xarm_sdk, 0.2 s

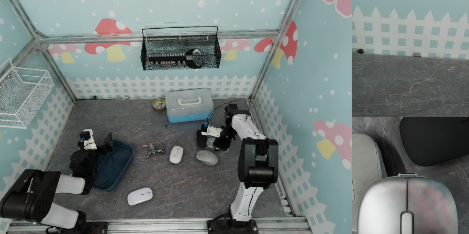R 354 -286 74, 6 22 -97, 91 -42 -4, 55. L 373 279 143, 100 -4 -5, -3 -100 7, 93. Camera -120 -81 888, 63 0 -78, -1 -100 -1
right.set_servo_cartesian([354.0, -286.5, 73.8, -177.5, -13.0, 64.6])
right.set_gripper_position(508)
left.set_servo_cartesian([373.3, 279.3, 142.5, 125.0, -84.9, 52.9])
left.set_gripper_position(850)

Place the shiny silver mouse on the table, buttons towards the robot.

right.set_servo_cartesian([286.6, -230.7, 91.4, -179.1, -14.9, 95.3])
right.set_gripper_position(452)
